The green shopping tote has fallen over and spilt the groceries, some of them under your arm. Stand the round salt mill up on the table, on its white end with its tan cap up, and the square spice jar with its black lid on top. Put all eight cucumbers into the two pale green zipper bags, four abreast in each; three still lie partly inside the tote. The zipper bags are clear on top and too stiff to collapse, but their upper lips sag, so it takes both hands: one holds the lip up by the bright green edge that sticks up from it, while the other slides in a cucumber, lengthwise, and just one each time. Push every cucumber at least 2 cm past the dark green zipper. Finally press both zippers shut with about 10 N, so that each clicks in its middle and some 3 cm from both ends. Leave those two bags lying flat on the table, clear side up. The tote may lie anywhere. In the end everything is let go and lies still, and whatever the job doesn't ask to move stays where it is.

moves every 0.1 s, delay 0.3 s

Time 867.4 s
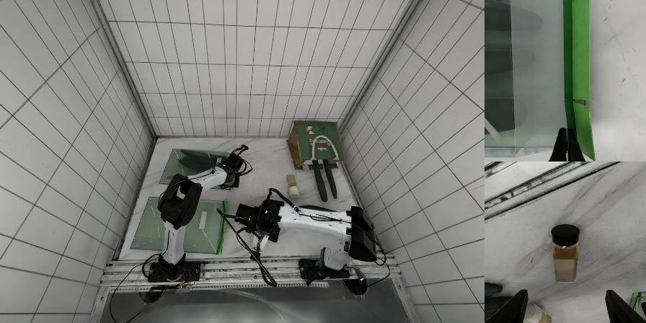C552 R526702319505599516405499532075 L491720386503592540600501491000

hold
L499502499
L499502500
hold
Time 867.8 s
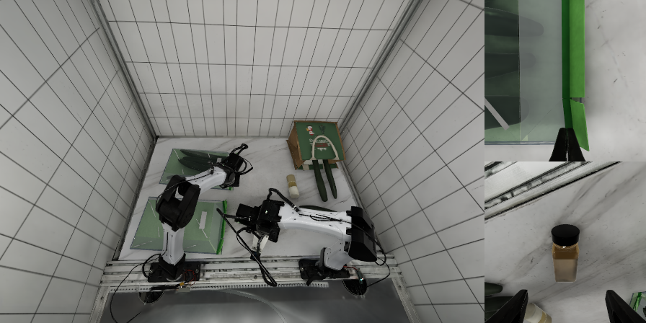C552 R526702319505599516405499532075 L491717387504591542600500491000

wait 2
L499507500
L499513500
L499520500499500501500
L500524500
L500522501
L500522500
L500518500
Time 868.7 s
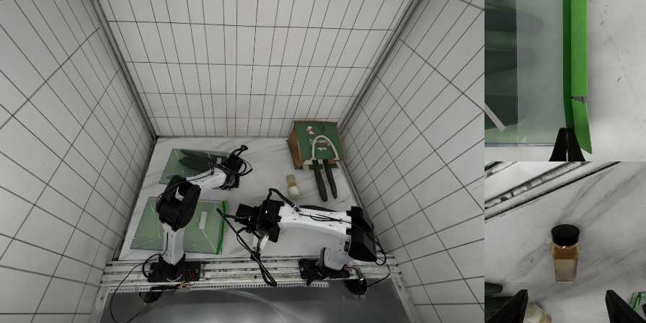C552 R526702319505599516405499532075 L491719386504591542600500491000

L500515500
L497518496495500502500
L495522491493500503500
L492529484490500505500
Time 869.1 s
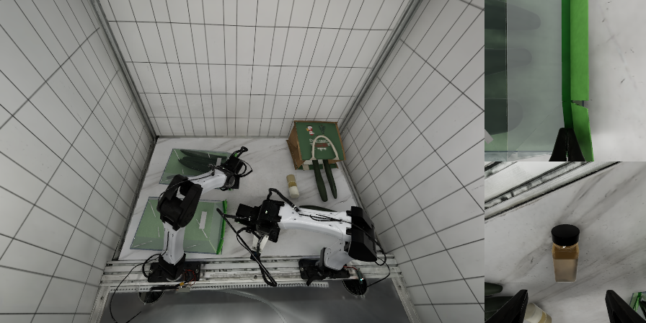C552 R526702319505599516405499532075 L491721387504590543600500491000

L488535477486500507500
L484541470483500508500
L482545465480500509500
L482546464480500508500
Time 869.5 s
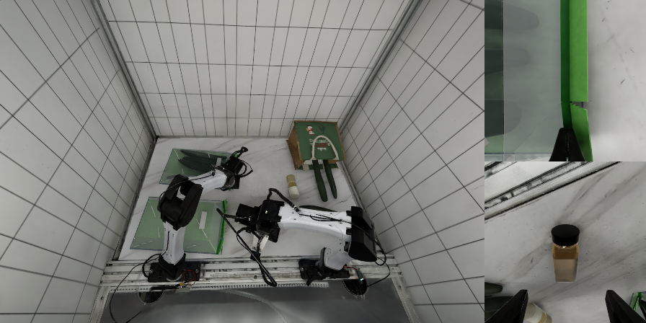C552 R526702319505599516405499532075 L492722387504590543600500491000

L481548462479501509500
L481548462479501509500
L481548462479501509500
L481548462479501509500
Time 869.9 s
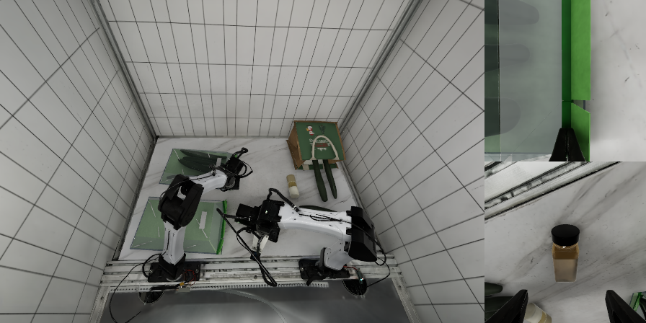C552 R526702319505599516405499532075 L491723386503591542600501492000

L480548463479500509500
L480548463479500509500
L480548463479500509500
L480548462479501509500
L481548462479501509500
L481548462479501509500
L481548462479501509500
L480547463479500509500
L480547463479500509500
R493511505501499504500 L480548463479501509500
R485522510503497507500 L481548462479501509500
R488540512503497507500 L481547462479501509500
R493551513502498505500 L481547462479501509500
R498548510501499502500 L480547463479501509500
R499540507500499500500 L480548463479501510500
R499527504500499499500 L480548462479501509500
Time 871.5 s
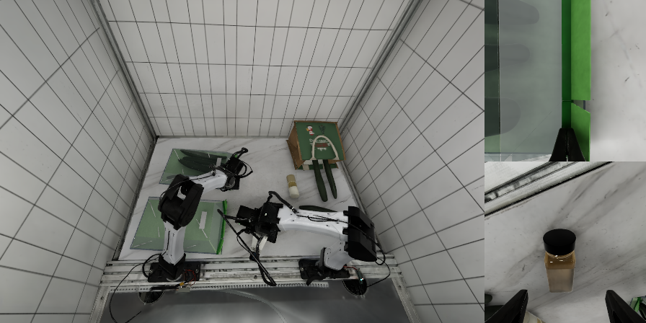C552 R526709320502598518405496531075 L491723386503591542600501492000

R501520502 L481547462479501509500
R503514501499500498500 L480548463479500509500
R505511500499500497500 L481547462479501509500
R504509500 L480548462479501509500
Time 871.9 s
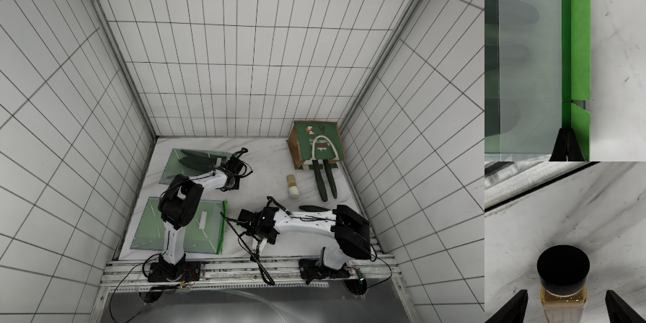C552 R527719321502598518405497531075 L491723386503591542600501492000

R503508500 L480548463479501509500
R503508500 L480547463479501509500
R503508500 L481548462479501509500
R503508500 L481547462479501509500
R503507500 L481548462479501509500
R502505500 L480547462479501509500
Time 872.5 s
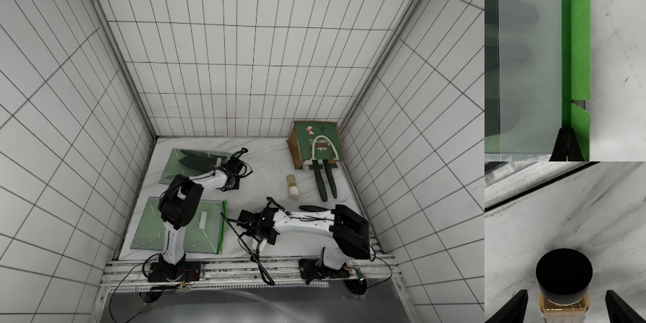C552 R527720321503598517405497531075 L491723386503591542600501492000

R501503500 L481547462479501509500
L480548462479501510500
L480547463479501509500
R500500500500500500460 L480547463479501509500
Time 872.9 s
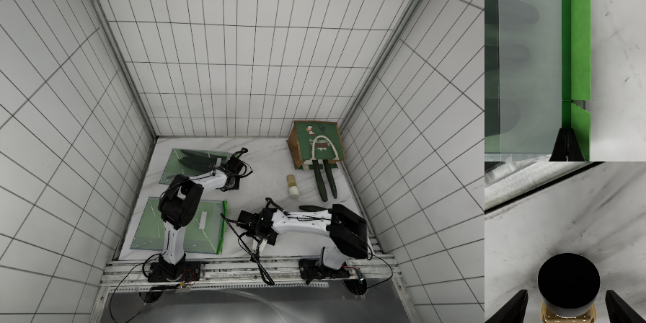C552 R528722321505598517405499532075 L491723386503591542600501492000

R501500500500500500460 L480548463479501509500
R501500500500500500464 L481548462479501509500
R501500500500500500481 L481548462479501509500
R501500500500500500481 L481547462479501509500
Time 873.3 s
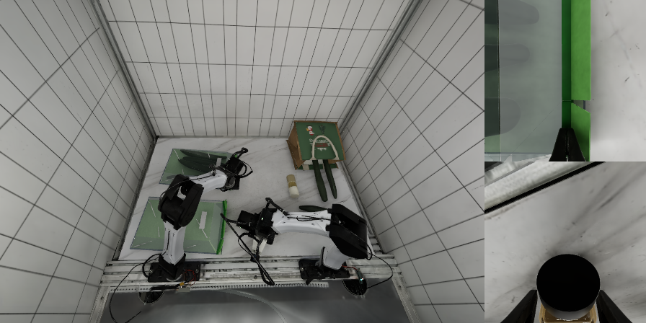C552 R528722321504598517405499531049 L491723386503591542600501492000

R501500500500500500481 L481547462479501509500
L481548462479501509500
L480548463479501509500
L480548463479501509500
L481547462479501509500
R503486494496499499490 L489526478488500506500
R505471489492498499490 L496504494497499502500
R494461506490504512490 L493495487493500503500
R478453527490510527490 L491487480490500504500
R472456545491518536490 L492465475486500504500
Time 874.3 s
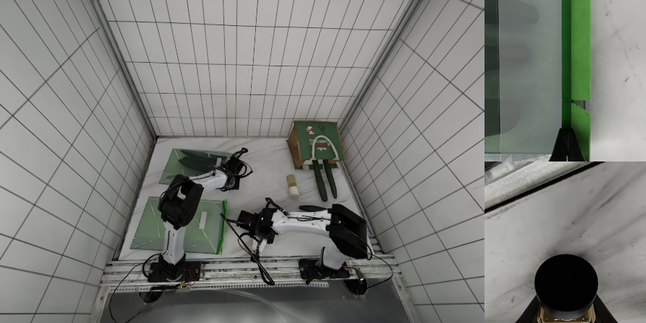C552 R528722321505599516405500531040 L491723386503591542600501492000

R471463550492520539490 L495443476486500502500
R471470547491520538490 L500439486491500499500
R471470545491520539490 L502447491495500498500
R472469544491520539490 L501472493496500499500
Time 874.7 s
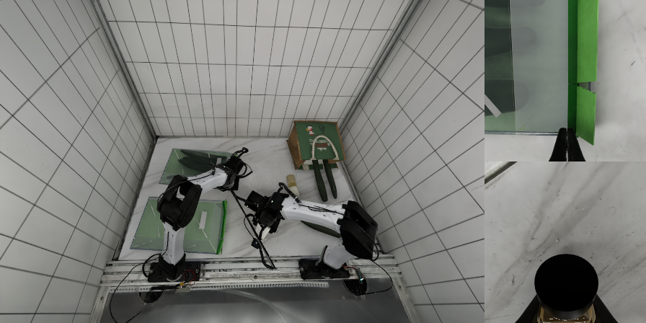C552 R529714330490599505412489547040 L490719382499594535600504492000

R473469544491520539490 L501490497498500499500
R475471544491521539490 L501498497
R476473545490521539490 L502498499
R477473546490520539490 L502499499
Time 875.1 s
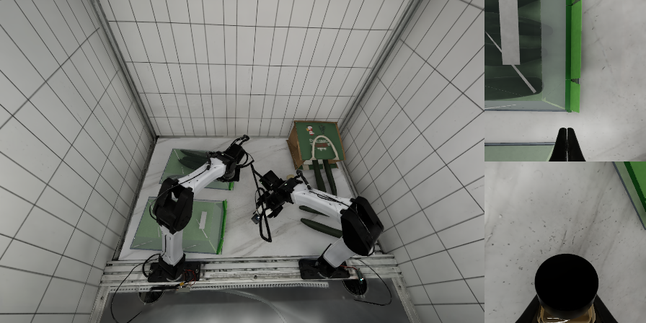C552 R527710346462592502434471569040 L491703383501594534600502492000

R477471548491520539490 L502498499
R478467549492520540490 L502498499
R479464550493520540490 L502498499
R481461552493520540490 L502498499
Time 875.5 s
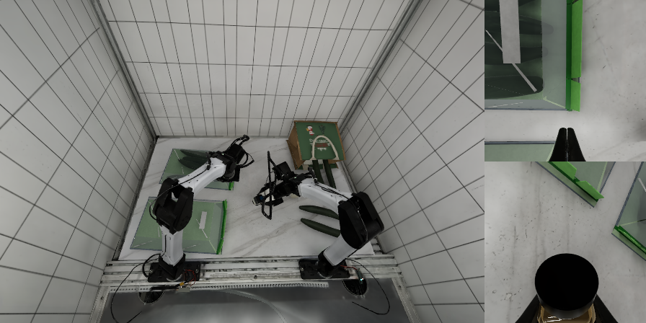C552 R527709359438578506465465587040 L490703382501594534600502492000

R482458554494520540490 L502498499
R485458556495520540490 L501498500
R488458557496521539490 L501498501
R491457559498522539490
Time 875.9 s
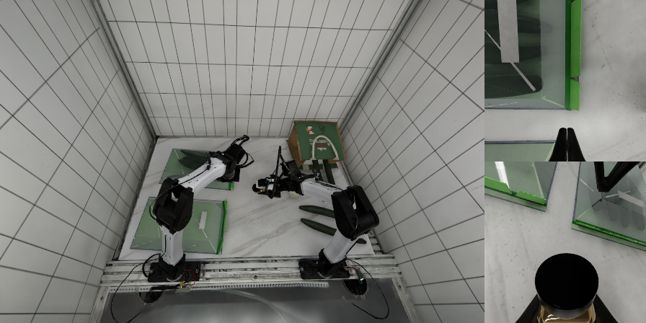C552 R526708373421559518500471596040 L491703382501594533600502492000

R493454560499523539490
R493462556501520535490
R494470552503517531490
R492481535507509521490
